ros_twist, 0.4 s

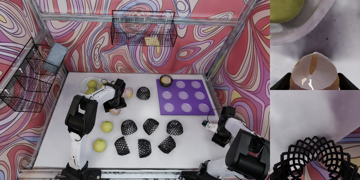R 210 -476 45, 3 -42 -91, 75 -59 30, 89. L 391 166 40, 15 6 -99, 34 -94 0, 81. Camera -121 54 886, 62 -2 -78, 1 -100 3

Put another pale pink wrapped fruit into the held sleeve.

right_twist: {linear: {x: 0.002, y: 0.001, z: 0.000}, angular: {x: 0.00, y: 0.00, z: 0.01}}
right_gripper: {position: 0.081}
left_twist: {linear: {x: 0.000, y: 0.000, z: 0.000}, angular: {x: 0.00, y: 0.00, z: 0.00}}
left_gripper: {position: 0.073}
